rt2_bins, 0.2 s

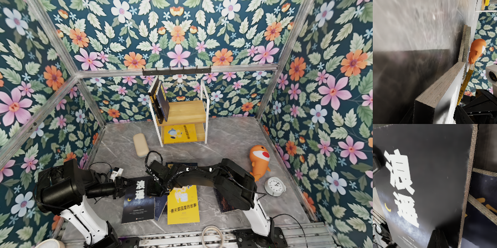R 198 167 46, -4 57 -82, 6 -82 -57, 0. L 253 271 30, 28 -85 -44, 17 -41 90, 41. Camera -99 0 821, 70 -3 -71, -6 -100 -2

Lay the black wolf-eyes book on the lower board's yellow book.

0 131 132 138 135 124 128 255 128 133 133 115 122 128 217
